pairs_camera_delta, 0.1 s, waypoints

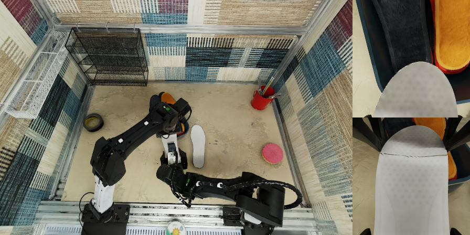R -20 160 834, -18 -53 83, 98 -19 9, 67. L -38 63 860, -6 28 96, 97 -20 12, 70. Camera 910, -1 -49 -87

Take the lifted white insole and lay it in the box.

R: position x=-2 y=-2 z=+1 rotation rx=-0.2 ry=-0.7 rz=-0.4 grip=-16 | L: position x=-1 y=+0 z=+0 rotation rx=+0.4 ry=+0.4 rz=+0.5 grip=-7
